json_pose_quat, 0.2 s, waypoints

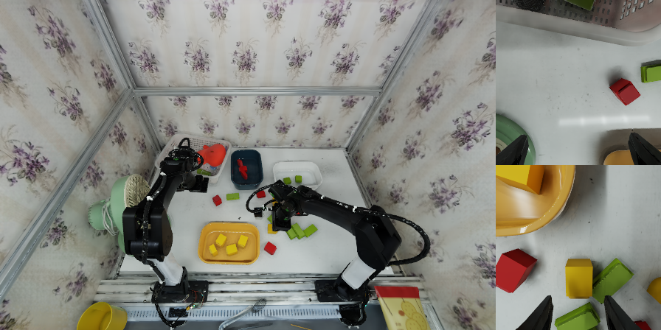R 236 -62 72, 2 26 -97, 100 -7 0, 46. L 369 287 141, 26 -1 -97, -5 -100 0, 89. Camera -123 64 889, 64 -1 -77, -1 -100 1
{"right": {"position": [0.236, -0.062, 0.072], "rotation": [0.089, -0.725, -0.676, -0.095], "gripper": 0.046}, "left": {"position": [0.369, 0.287, 0.141], "rotation": [0.002, 0.991, -0.024, 0.129], "gripper": 0.089}}

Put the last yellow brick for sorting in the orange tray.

{"right": {"position": [0.236, -0.056, 0.054], "rotation": [0.089, -0.725, -0.677, -0.093], "gripper": 0.047}, "left": {"rotation": [0.002, 0.991, -0.025, 0.129]}}
